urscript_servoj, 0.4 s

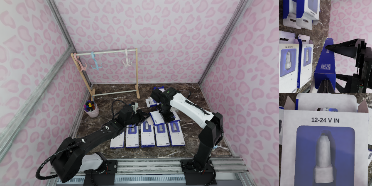R joints 40 105 100 -87 7 111, 262 -109 173, 5 -11 -99, -94 -33 -1, 89. L joints -40 73 39 12 23 -76, 256 5 200, 40 -85 -34, 8 -34 94, 0. Camera -119 65 876, 64 -1 -77, -1 -100 0
servoj([0.7043, 1.8257, 1.7470, -1.5219, 0.1237, 1.9370]) # right
rq_move(23) # right
servoj([-0.7031, 1.2679, 0.6839, 0.2011, 0.4006, -1.3348]) # left
rq_move(255) # left

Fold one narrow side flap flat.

servoj([0.6835, 1.8306, 1.7492, -1.5214, 0.1247, 1.9461]) # right
rq_move(28) # right
servoj([-0.7090, 1.2679, 0.6839, 0.1972, 0.4006, -1.3387]) # left
